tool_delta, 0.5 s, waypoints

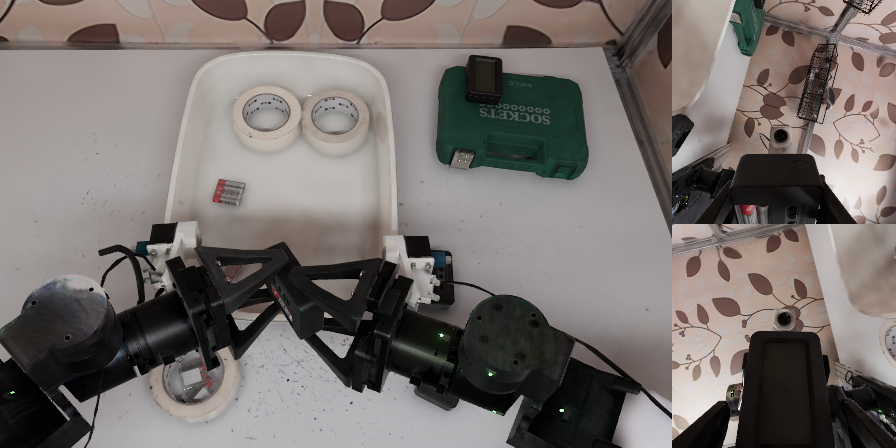R -9 485 172, -91 12 39, 2 97 -25, 77. L -42 494 199, 86 13 49, -1 -96 26, 55. Camera 729, 3 88 47, 100 -4 0

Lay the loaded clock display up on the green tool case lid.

R503502501499503500453 L500502500499500500475
